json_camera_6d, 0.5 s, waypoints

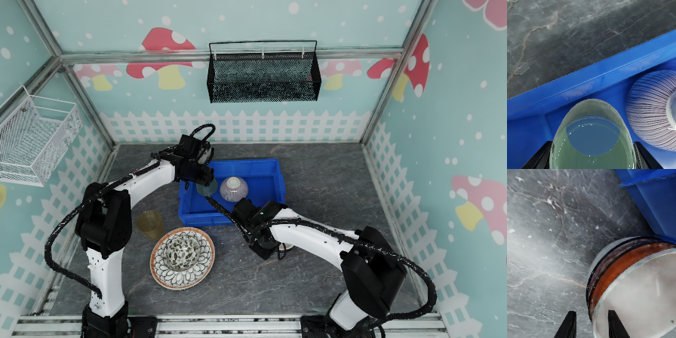R 50 235 831, 11 44 89, 62 -73 29, 28. L -186 24 999, 19 15 97, 93 29 -22, 62. Camera 884, 0 -64 -77
{"right": {"position": [0.050, 0.235, 0.831], "rotation": [-0.775, -0.524, 0.354, 0.623, -0.728, 0.286], "gripper": 0.028}, "left": {"position": [-0.186, 0.024, 0.999], "rotation": [0.315, -0.945, 0.087, 0.930, 0.290, -0.224], "gripper": 0.062}}

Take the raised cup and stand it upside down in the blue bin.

{"right": {"position": [0.051, 0.234, 0.830], "rotation": [-0.774, -0.524, 0.354, 0.623, -0.728, 0.285], "gripper": 0.000}, "left": {"position": [-0.186, 0.023, 0.998], "rotation": [0.315, -0.945, 0.084, 0.931, 0.290, -0.223], "gripper": 0.075}}
